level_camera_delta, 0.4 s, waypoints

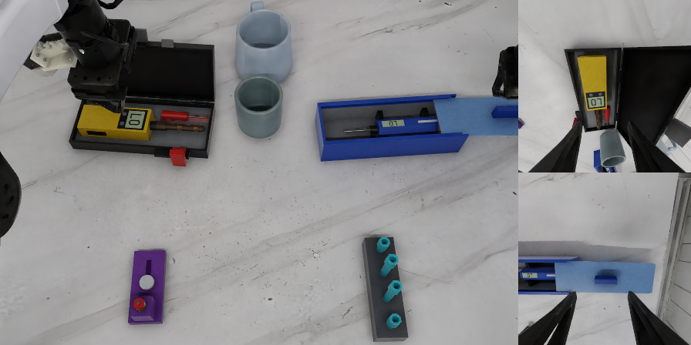R 368 589 452, -4 95 32, 100 2 6, 68. L -210 599 468, 5 99 12, 10 -12 99, 61. Camera 703, -1 88 47, 100 1 0

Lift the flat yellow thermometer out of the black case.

R499500500499500500499 L496527490487500500499
